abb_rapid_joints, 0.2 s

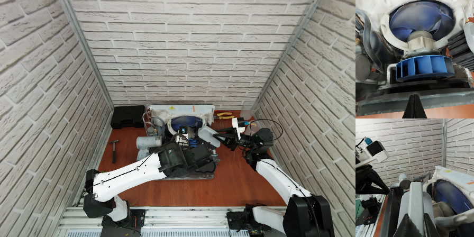R joints 4 71 42 43 -74 20, 288 -123 323, 21 98 7, 97 -20 -13, 16. L joints -70 92 103 -80 -43 -60, 217 34 300, 73 -2 -68, -4 -100 -1, 0. Camera -95 53 861, 66 0 -75, 2 -100 2
T_ROB_R: MoveAbsJ [4.5,71.3,41.9,43.4,-73.8,20.2], vmax, fine, tool0;
T_ROB_R: g_MoveTo 15.9;
T_ROB_L: MoveAbsJ [-70.3,91.6,103.0,-80.1,-43.5,-59.9], vmax, fine, tool0;
T_ROB_L: g_MoveTo 0.0;

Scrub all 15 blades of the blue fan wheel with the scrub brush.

T_ROB_R: MoveAbsJ [4.5,70.7,41.8,42.6,-73.5,20.1], vmax, fine, tool0;
T_ROB_R: g_MoveTo 0.0;
T_ROB_L: MoveAbsJ [-70.3,91.5,103.0,-80.5,-43.9,-60.1], vmax, fine, tool0;
